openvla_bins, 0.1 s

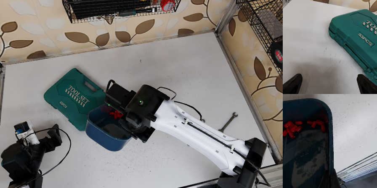R -22 129 613, -14 47 87, 80 57 -18, 3. L -383 146 717, -14 -56 82, 96 -28 -3, 94. Camera 774, 1 -40 -92

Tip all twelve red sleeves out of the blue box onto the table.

122 136 123 123 125 128 0 128 128 128 128 128 128 255
